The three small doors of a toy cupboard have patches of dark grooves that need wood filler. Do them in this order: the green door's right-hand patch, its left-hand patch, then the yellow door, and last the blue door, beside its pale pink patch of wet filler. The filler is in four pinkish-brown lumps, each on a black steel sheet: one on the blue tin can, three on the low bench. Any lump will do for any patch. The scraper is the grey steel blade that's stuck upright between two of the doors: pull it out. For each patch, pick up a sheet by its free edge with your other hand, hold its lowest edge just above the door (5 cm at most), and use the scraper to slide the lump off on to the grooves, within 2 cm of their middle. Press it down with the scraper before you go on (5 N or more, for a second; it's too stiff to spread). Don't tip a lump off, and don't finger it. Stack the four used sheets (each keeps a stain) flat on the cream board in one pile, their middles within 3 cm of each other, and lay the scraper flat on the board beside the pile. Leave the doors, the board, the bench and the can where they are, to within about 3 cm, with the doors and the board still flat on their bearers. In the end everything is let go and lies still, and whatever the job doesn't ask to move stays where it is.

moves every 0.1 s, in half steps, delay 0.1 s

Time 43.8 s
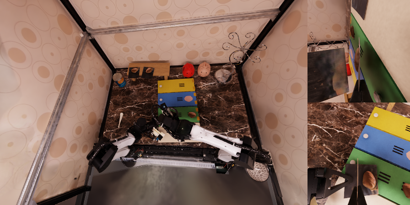C566 R493694306471575560591502541002 L489716305587533537470594485002

R502502498 L498502504
R502502498 L498502504
hold
hold
hold
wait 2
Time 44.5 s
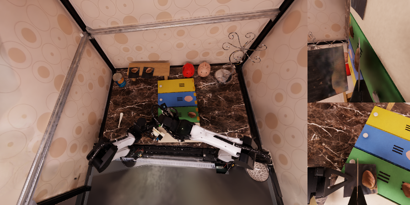C566 R493694306472575560591502541002 L489716305586534537469594485002

hold
R496520492
R491540485
R491552485
R498556492
R498536502
R498524504 L502496500
R510524507498502498499 L504490502506502496499
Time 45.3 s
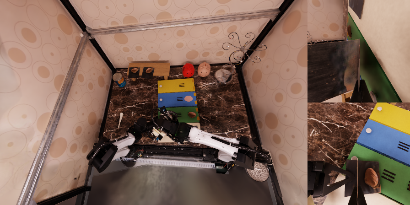C566 R492700304471575560591502542002 L489718305586536537468593483002

R521528511 L504490500506502496499
R535534516 L504488500506502496499
R547538517 L504486500506502494499
R555540519496500494499 L504486500504502494499
R553536517494496494499 L504486500502502494499
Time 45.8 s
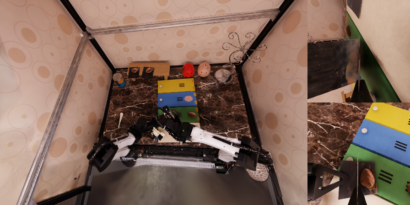C566 R497703307472573562592503539002 L489718305585536538467593484002

R549536513494494494499 L504488498502502494499
R551538513494494494499 L504492498
R549534511494492496499 L502494498
R549530511494492496499 L502496498
R545528509494492494499
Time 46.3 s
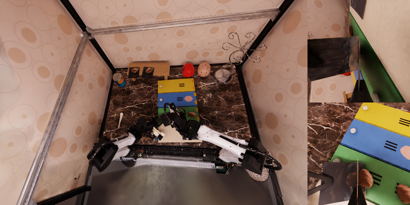C566 R505704311472573562592503538002 L489716305586534537469594485002

R540526506494492494499
R530526500494492494499 L498504500
R526526496496494492499 L498506500
R522526495495496490499 L488506495
R520524495495496490499 L479506489
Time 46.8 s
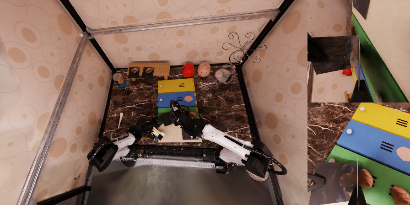C566 R509704313469572561591505540002 L489715305587532537471595486002

R518520495495498490499 L471506486
R518518493495498490499 L467508484
R514504493496498492499 L469516486496500506499
R508484496496498494499 L469538482489500513499
R504472498498492496499 L473550482483500517499
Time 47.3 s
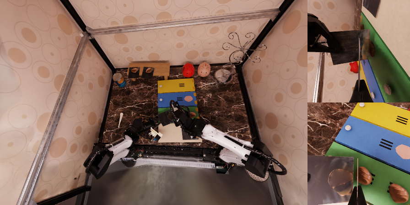C566 R510705312471575560591503540002 L486709304589524539477597493002

R500462502500486500499 L477552483481500519499
R512480505500464500499 L479556485481498519499
R527494508500446500499 L481560487481498519499
R533506512500436500499 L483560489481496519499
R524522506500432502499 L483558491481496519499
